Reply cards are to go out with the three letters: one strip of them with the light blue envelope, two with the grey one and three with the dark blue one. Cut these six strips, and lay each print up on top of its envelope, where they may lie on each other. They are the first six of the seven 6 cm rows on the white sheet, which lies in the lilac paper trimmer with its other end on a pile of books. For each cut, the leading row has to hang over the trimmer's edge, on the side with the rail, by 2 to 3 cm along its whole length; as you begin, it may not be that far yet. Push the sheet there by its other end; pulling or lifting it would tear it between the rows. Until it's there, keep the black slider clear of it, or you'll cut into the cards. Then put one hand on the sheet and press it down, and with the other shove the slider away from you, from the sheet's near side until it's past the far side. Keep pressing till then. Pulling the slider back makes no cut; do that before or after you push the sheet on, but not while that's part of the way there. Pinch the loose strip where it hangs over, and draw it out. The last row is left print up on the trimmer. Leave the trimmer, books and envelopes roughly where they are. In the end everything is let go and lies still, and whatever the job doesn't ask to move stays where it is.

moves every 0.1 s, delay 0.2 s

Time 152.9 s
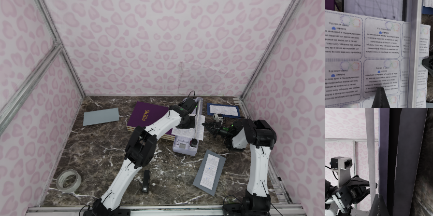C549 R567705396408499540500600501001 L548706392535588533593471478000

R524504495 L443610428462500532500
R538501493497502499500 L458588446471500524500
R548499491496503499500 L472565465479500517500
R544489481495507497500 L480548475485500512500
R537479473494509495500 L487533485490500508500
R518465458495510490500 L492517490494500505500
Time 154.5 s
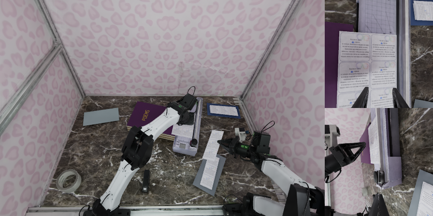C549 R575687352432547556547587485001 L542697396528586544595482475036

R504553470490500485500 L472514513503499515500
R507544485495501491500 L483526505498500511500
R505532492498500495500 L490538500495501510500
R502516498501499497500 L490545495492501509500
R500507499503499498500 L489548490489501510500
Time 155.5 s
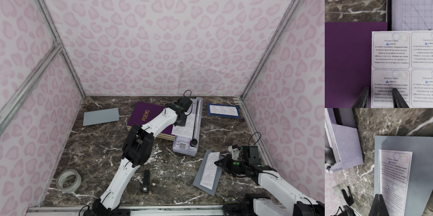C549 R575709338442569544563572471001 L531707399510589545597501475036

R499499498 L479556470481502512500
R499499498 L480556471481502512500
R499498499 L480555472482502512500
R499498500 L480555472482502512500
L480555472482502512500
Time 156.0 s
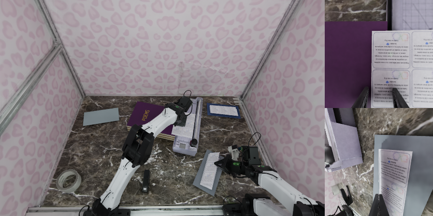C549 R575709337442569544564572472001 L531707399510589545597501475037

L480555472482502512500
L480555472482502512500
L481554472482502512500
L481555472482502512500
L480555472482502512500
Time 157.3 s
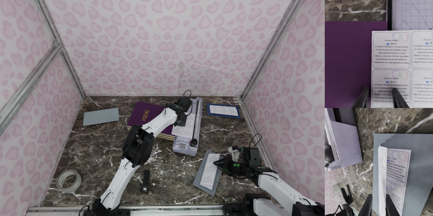C549 R576710335441568543562573471021 L531707399510589545597501475037

R524458494503495507514 L480555472482502512500
R519455516511492509510 L481555472482502512500
R512457534516489511500 L481555472482502512500
R498467554519486517500 L481555472482502512500
R491473569522485522500 L480555472482502512500
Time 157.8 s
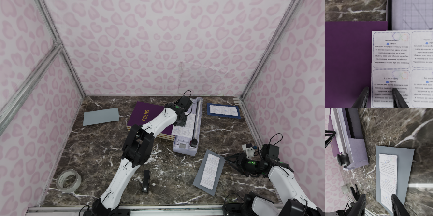C549 R588697340438561549556578474039 L531707399510589545597501475037

R485477579524486525500 L480555472482502512500
R482478583524486526500 L480555472482502512500
R481480578522488524500 L481555472482502512500
R483481573520490522500 L480555472482502512500
R485483563517492520505 L480555472482502512500
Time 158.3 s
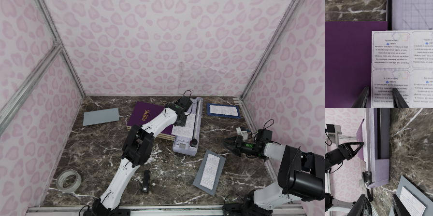C549 R585696366417531546533594497039 L531707399510589545597501475037

R485486557514493518505 L480555472482502512500
R484495550509494517500 L481555472482502512500
R482503546504495516500 L481555472482502512500
R476513538498497515492 L480555472482502512500
R472518530492499513492 L481555472482502512500
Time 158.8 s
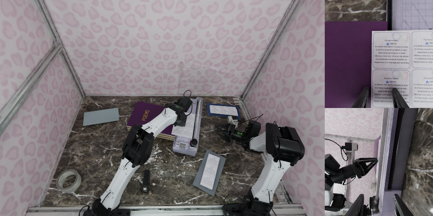C549 R580701389410505543509599507042 L531707399510589545597501475037

R470509520493500509493 L487554470482503509500
R470503517495501506500 L493553469481504506500
R474500513497502503500 L495552469482504505500
R478504509497502502500 L497552468482504505500
R487506507497502501500 L498553468482504505493
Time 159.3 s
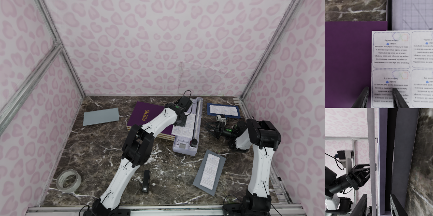C549 R568704394408500538501600501034 L531707399511589545597501475037

R493506507498503501500 L500553469483503506493
R497506507498503501500 L501554469484503507500
R497506507498503501500 L503554469485503507500
R497506506498502501500 L505554469486504507500
R497506506498502501500 L508555469486504507500
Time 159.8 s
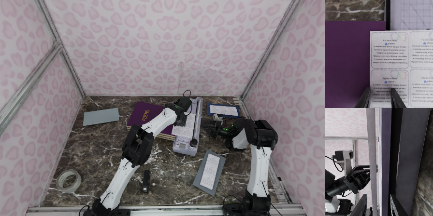C549 R566704394408500538500600500034 L532707399512589544597499475031

R497506505 L509555469487504507500
R498503503 L509556469487504508500
R499500502 L507556470487504508500
L504556471487503508500
L502556472486503508500
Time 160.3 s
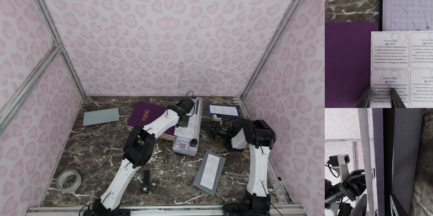C549 R566706395408500540499600498034 L536707398513587547597499474030

L500556472485503508500
L499556472485503508500
L499556472485504508500
L499556472485504508500
L499556472485504508500
L499556472485504508500
L499556472485504508500
L499556472485504508500
L499556472485504508500
L502557471486504508500
L505557471486504508500
L507557470487504508500
L509557470487504508500
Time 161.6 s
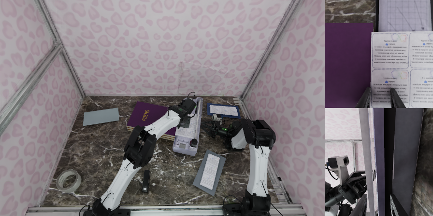C549 R566706396408500540499600498034 L538707398513586549597499474030

L509558470487504508500
L509558470487503508500
L509559470488503508500
L509559470488504508500
L507560470487504508500
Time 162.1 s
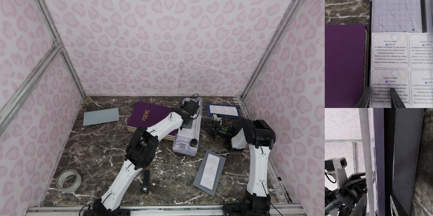C549 R566706396408500540499600498034 L541707398514585551597500475030

L504560470487504508500
L501560471486504509500
L499560471485504509500
L498560471485504509500
L498560471485504509500
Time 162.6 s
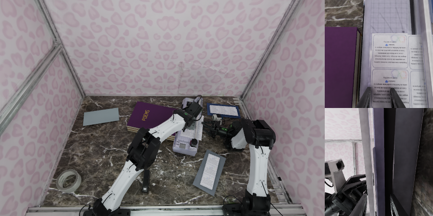C549 R566706396408500540499600498034 L544706397515583554597499475030

L498560471485504509500
L497560471485504509500
L497560471484504509500
L497560471484504509500
L496560471484504510500
L496560471484504510500
L499560470485504509500
L501560470486504509500
L503561469486504509500
L503561469486504510500
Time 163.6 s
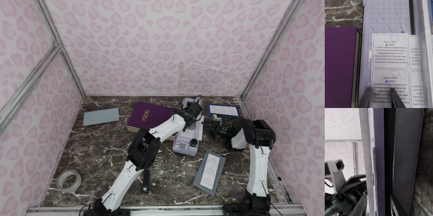C549 R566706396408500540499600498034 L545706397515583554597499475030

L500561470485504510500
R500500499 L498561470485504510500
R505500497500499500507 L495548479487503509500
R510500495500498500507 L492535488490501508500
R521500489500498499507 L496510492494501504500
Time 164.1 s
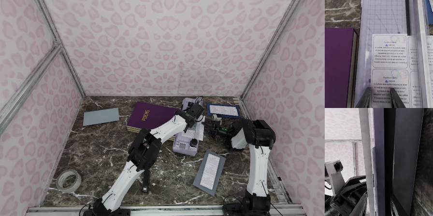C549 R566706396408500540499600498037 L546706397515582556597499475030

R532500485 L501486496498501500500
R534495473501498496500 L502474497500501497500
R529487462503496494500 L504462499503501495500
R512475453515493487500 L506464499502501492470
R501471449525490481500 L507466498499502490470
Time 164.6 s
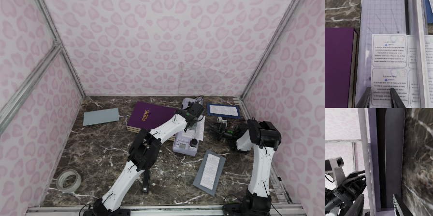C549 R576705388408504540504600499043 L546703396516582555597499475021

R490477451540488473500 L511476494493503485489
R484486452549487467500 L515485490488504482500
R478493451557486461513 L515489487484504480500
R473492452566485456513 L513488487482504479500
R464489454572484453521 L508497492485503485500
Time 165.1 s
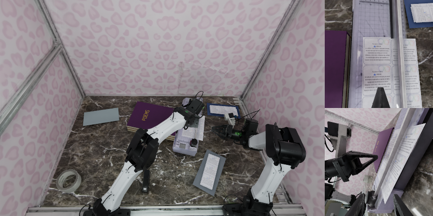C549 R574693376407515535531583546052 L551699393531583545594480473000

R459490459573484453514 L503507496489501491500
R459499469560488462508 L501520496491501497500
R463508484544493472500 L500533496491501501500
R469519497525498483491 L497540492490501504500
R472520504514500491490 L493546490489500507500
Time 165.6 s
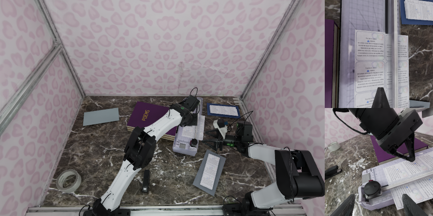C549 R555690360411532533538510592068 L552700392539584537592469475000

R482517507507502497494 L490542488489500507500
R489518504501502499500 L489537487489500507500
R496512501 L486540484488500508500
R497507499498502501500 L482548480486500511500
R499506498497501501500 L467573463477500519500
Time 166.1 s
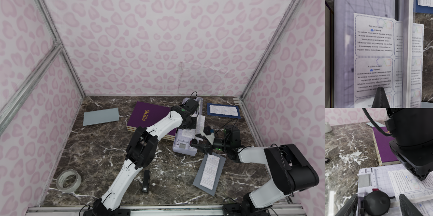C549 R548696362413534535537498593061 L551706391536587533593471476000

R500506496496501501500 L452597446469500527500
R500507496495501501500 L444607437464500530500
R500506496495501501500 L435617427460500534500
R500506496495501501500 L436616427460499534500
R500506496496501500500 L436615428460499534500
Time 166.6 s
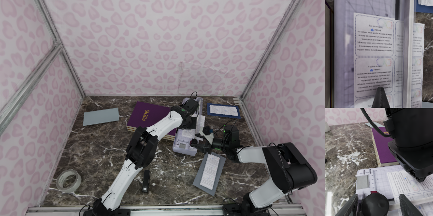C549 R548696362413534536538498593061 L551706391536587533593471476000

R500504497 L437613429461500533500
R500502498 L437613429461500533500
L437613429461500533500
L437613429461500533500
L437613429461499533500
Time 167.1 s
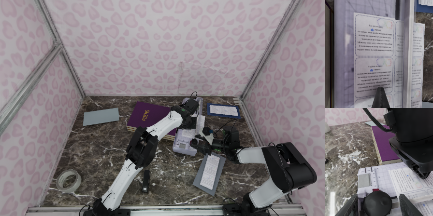C549 R548697361413535536538501592061 L551706391536587533593471476000

L437613429461499533500
R500501499500499500472 L437613429461500533500
R500501499499499500472 L437613429461500533500
R501502503498499500485 L437613429461500533500
R503503508498498500495 L437613429461500533500
R507503528496498501495 L437613429461500533500
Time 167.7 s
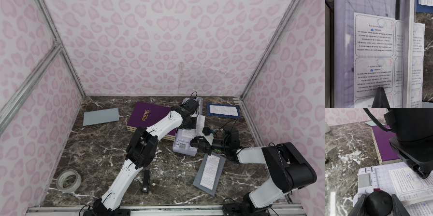C549 R548697361413535536538501592038 L551706391536587533593471476000

R510504545495497501495 L437613429461499533500
R514505562495497501505 L437613429461499533500
R515505567494498501500 L437613429461500533500
R516506570493498500500 L437613429461500533500
R517507570493498500500 L437613429461500533500
